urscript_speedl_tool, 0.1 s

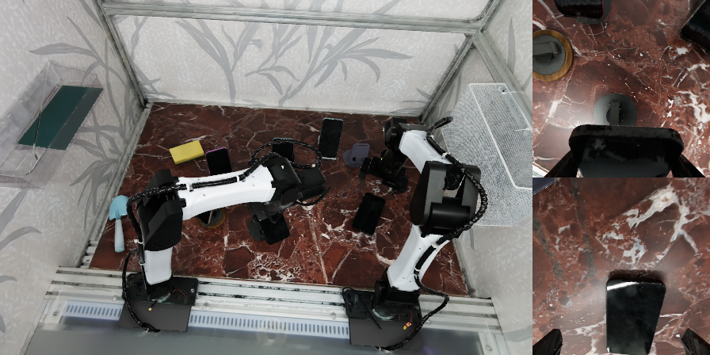R 366 817 506, -1 100 0, 90 1 -44, 90. L 10 745 398, -18 91 37, 88 -2 47, 72. Camera 898, 1 84 55, 100 -1 0

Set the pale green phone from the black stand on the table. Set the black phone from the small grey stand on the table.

speedl(in_tool([0.045, -0.090, -0.051, 0.08, 0.39, -0.19]), a=5) # right
rq_move(1) # right
speedl(in_tool([-0.044, 0.070, -0.018, -0.11, -0.15, 0.34]), a=5) # left
rq_move(167) # left
